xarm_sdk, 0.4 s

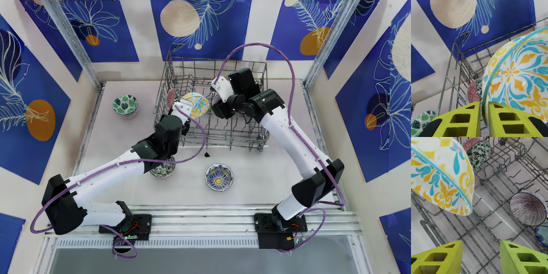R 356 -65 311, 54 46 -71, 71 -70 8, 30. L 343 80 313, 98 -10 -20, -16 -92 -37, 4. Camera -160 -20 960, 51 1 -86, -1 -100 -1
right.set_servo_cartesian([355.9, -65.2, 311.0, 173.4, -44.5, 49.7])
right.set_gripper_position(276)
left.set_servo_cartesian([342.5, 80.4, 313.2, -118.4, -65.4, -69.4])
left.set_gripper_position(38)

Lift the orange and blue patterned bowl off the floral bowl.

right.set_servo_cartesian([347.6, -67.1, 308.8, 173.8, -42.8, 50.3])
right.set_gripper_position(273)
left.set_servo_cartesian([344.1, 78.1, 327.1, -115.6, -68.7, -72.0])
left.set_gripper_position(2)
